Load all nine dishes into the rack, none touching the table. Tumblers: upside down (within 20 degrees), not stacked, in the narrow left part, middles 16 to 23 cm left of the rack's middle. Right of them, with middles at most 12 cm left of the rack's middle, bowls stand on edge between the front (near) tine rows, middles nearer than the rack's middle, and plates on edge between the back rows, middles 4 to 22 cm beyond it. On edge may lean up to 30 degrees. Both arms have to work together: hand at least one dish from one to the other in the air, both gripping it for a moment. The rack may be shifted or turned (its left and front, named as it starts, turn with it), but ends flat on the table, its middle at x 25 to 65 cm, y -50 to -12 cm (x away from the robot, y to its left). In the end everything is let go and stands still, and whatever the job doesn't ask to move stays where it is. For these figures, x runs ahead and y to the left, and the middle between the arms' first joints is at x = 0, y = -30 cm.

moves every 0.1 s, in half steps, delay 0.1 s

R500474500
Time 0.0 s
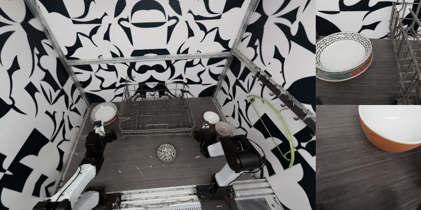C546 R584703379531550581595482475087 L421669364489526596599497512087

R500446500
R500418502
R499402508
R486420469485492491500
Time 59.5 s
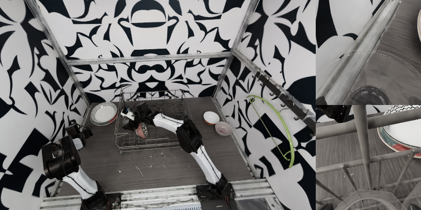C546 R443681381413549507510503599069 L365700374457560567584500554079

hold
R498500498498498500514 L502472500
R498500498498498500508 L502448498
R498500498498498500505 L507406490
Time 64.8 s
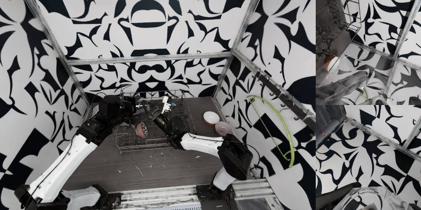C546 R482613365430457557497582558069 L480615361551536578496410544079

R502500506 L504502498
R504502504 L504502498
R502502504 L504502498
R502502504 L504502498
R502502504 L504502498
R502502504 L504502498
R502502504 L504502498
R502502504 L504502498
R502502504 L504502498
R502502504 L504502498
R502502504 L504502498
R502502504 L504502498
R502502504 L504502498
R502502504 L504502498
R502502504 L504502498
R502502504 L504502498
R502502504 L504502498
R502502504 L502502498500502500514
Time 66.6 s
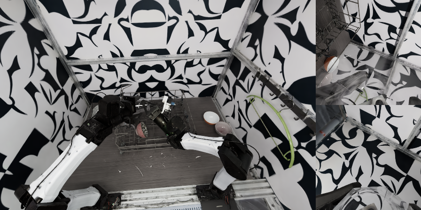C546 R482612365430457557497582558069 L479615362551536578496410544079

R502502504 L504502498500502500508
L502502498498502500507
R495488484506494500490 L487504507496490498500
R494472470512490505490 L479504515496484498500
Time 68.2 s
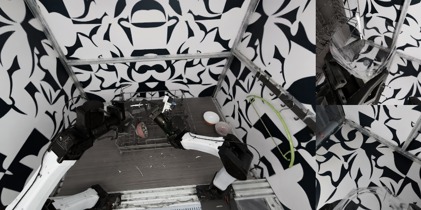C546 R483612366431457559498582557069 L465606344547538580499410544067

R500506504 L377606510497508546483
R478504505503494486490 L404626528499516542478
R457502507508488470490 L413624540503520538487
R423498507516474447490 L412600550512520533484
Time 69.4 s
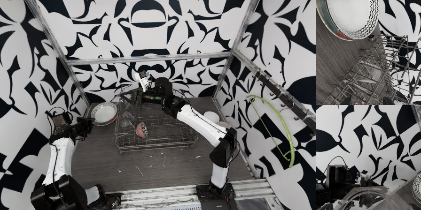C546 R460604369402513518522540589069 L402659368516560579521420556028

R490760503543442403490 L401602574497500510500
R480766467541428421490 L413600576497500510500
R472742444542416443490 L418592581499500512500
R472692432534418464490 L444564584507502513500
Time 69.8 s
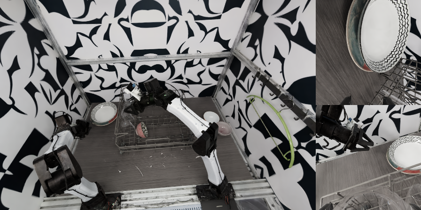C546 R457638370414550501507511599069 L388681378514567573518426565028

R469642428529424482490 L468546582509504513500
R481582447516446495490 L486514559511504511500
R492542467506466500490 L493494542511504509500
R499522484498482502490 L498484526510504507500
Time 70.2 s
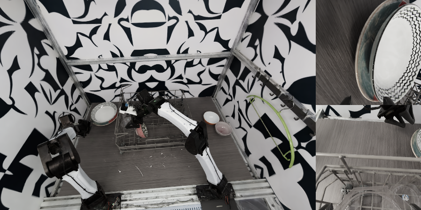C546 R453653362420558484478496598069 L383689386511567574521426564028

R501520490492490499490 L499486518508502505500
R501524492490492497490 L501490516506504502500
R501524492488494497490 L503492514
R501524492488496497490 L505494512
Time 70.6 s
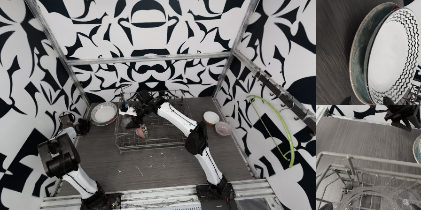C546 R453652361420557482475494597069 L382688387509565575522425562028

R500524494488498495490 L505498508
R500518496492500495490 L506504502
R502514498494500498490 L504504500
R502504500 L504502500
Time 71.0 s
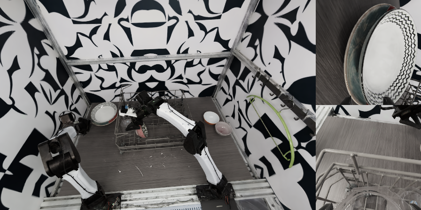C546 R453656360421558478473499596069 L383687388510565576523424561028

hold
hold
hold
R500496502
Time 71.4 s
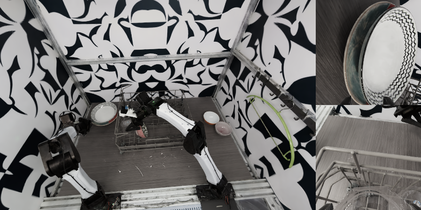C546 R453657360422558477473501596069 L383687388511564576523424561028

R500492504
R500490504
R500490502
R500490502
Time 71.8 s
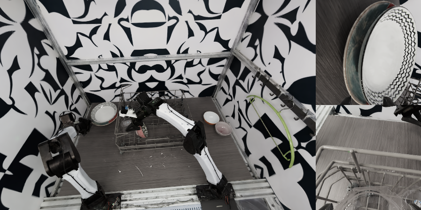C546 R453657360421558478473501596068 L383687388511564576523424561028

R502490500
R502492500
R502492500
R492512495502500504490 L507518516
R483532491501500508490 L514534535
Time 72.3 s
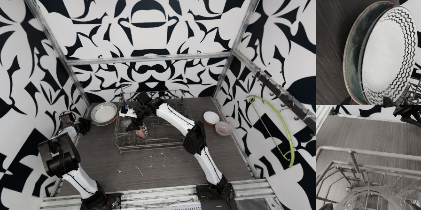C546 R453657361421557478473500596068 L383688388511564576523424561028

R473550486501500512490 L515546547
R463548488503500516490 L511546551
R455536485507498520490 L497530544500492502500
R453526483507496522490 L490516537502490502500
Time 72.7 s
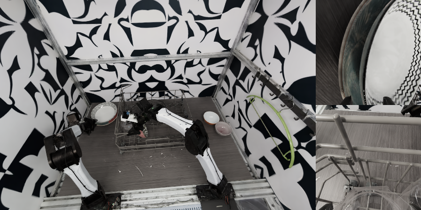C546 R451671359420556478475503597068 L387696395514566574525425561028

R461516483509496521490 L490510531504490502500
R471512488507498518490 L492512528502492502500
R479512491507498514490 L494518526500492500500
R487524491503498508490 L494520528500492500500
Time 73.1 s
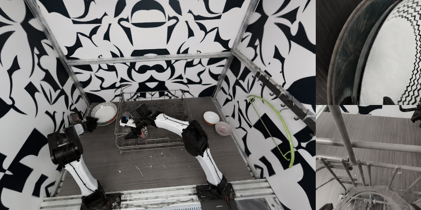C546 R448676358417551478475499597068 L387698400513565575525425561028

R489530489504498504490 L495514518500492500500
R489534489504498504490 L493506510500494500500
R491526489 L494500504500494500500
R491516489 L492498503500494500500
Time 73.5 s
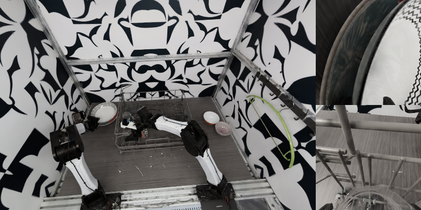C546 R448681357416550479475499597068 L387700402513565575525424561028

R489508491 L492500501500494500472
R491508491 L494502502500494500472
R491510489 L496500502500494500489
R493510489 L496488506504498500495
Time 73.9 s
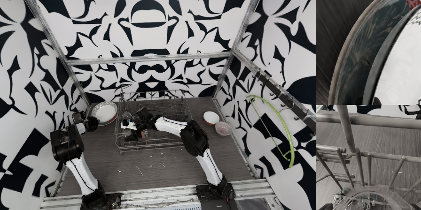C546 R447680358415549479475497597068 L387702401511567574523426563005

R493512489 L498484506506498500495
R495512492 L498484506506498500495
R496510494 L498484506506498502495
R496508496 L498484506506500502495
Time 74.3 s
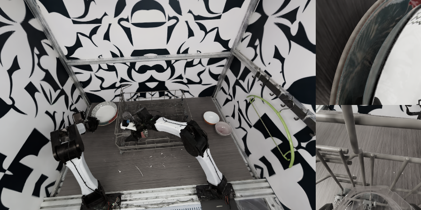C546 R447681357415549479474497597068 L386702401511567574522426564005

R496506496 L498486506506500502495
R496506498 L500486504506502502495
R496506498 L500486504506502502495
R496506498 L502486504
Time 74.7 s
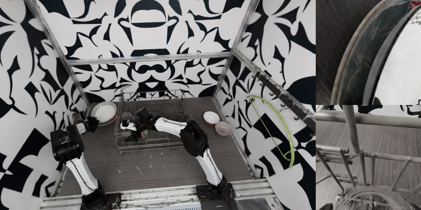C546 R447681357415549479474497597068 L386702402510566574522426563005

R496504498 L502486504
R496504498 L502486504
R496504498 L502486504
R496504498 L502486504
R496504498 L502486504
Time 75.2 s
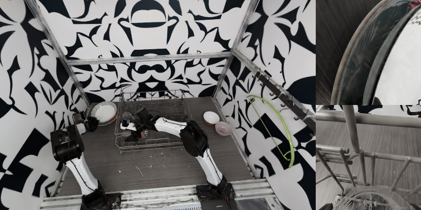C546 R447681357416549479474497597068 L386702402510566574522426563005

L502488504
L502488502
R502494504 L502488504
R502494506 L502488502
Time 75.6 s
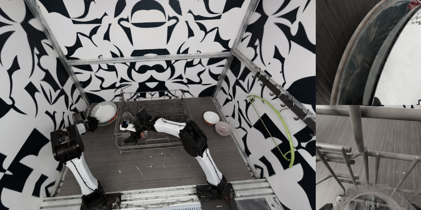C546 R446682356416550478474498596068 L386702402510566575523426563005

R502494506 L502492502
R502492504 L502494502
R502494504
R502494504
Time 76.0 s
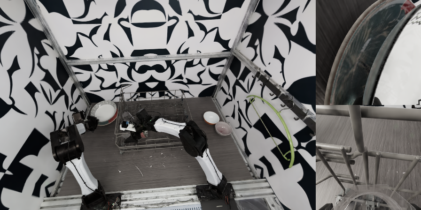C546 R446682356416550478474498596068 L386701402510565575523425562005

R502494504
R502494504
R502494504
R502494504
R502494504500500502514 L500476500
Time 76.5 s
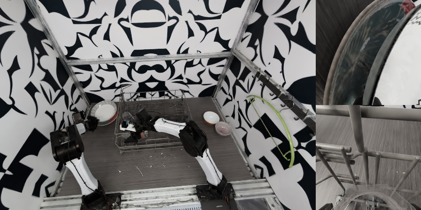C546 R446682356416550478474498596068 L386701402510565575523425562005

R502494504500500502508 L500452500
R502496504500500502505 L500410500
R506504502 L500372506
R524486506498502494500 L501336514508500503495
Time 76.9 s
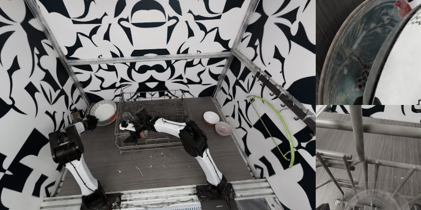C546 R445680356415547478473496596076 L386692402510566575523425562005

R538466507496502494500 L507320514510502505495
R555440510496502494500 L518324507508502505495
R567412514 L524334500506502504495
R600394527489514489500 L537346488502504504495
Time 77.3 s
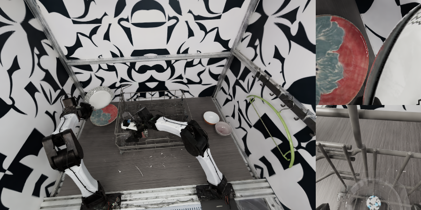C546 R451678358416549478474499597076 L387661406508557582528420553005

R628394535477526478500 L541350481502504504495
R659418547472540468487 L552352473503506508495
R677444554470548462487 L558350468505506510495
R689476551473552456485 L570354465507510514495
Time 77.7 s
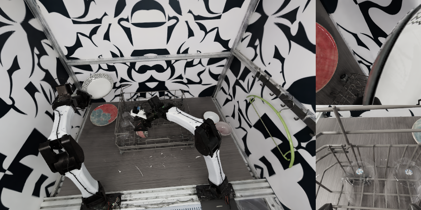C546 R470660368416553488490507599063 L396635405512552585534418545005

R691492547475554452492 L578358465509512517495
R696502535477554452489 L596376474511518523495
R699502525479554453493 L609396483512522527495
R704500510481554453490 L626436510512530533495
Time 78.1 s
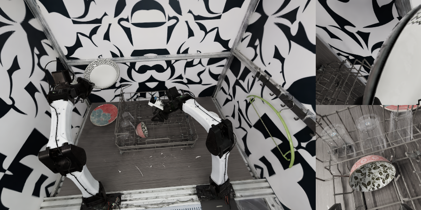C546 R499657379426567505520515597049 L413609401519543588548417530005

R707504496481552453494 L636472537512534535495
R708512480479550451491 L636514565513536541495
R709522466477550448493 L630554593511534543495
R708534452476548446491 L625580603515532549495
